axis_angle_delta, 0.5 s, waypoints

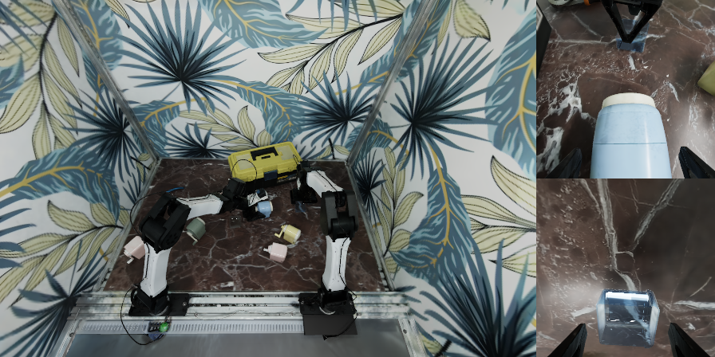R 419 -252 45, 6 1 -100, 4 -100 0, 73. L 381 -56 58, 16 -76 -64, -97 -23 3, 85. Camera -99 -65 896, 62 -2 -79, -1 -100 2

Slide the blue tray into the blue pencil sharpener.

right position: -0.4 -0.2 2.1; rotation: 0.10 -0.48 0.87 25.8; gripper: 7.3
left position: 0.5 -0.8 0.4; rotation: -0.47 -0.85 -0.25 2.0; gripper: 8.4
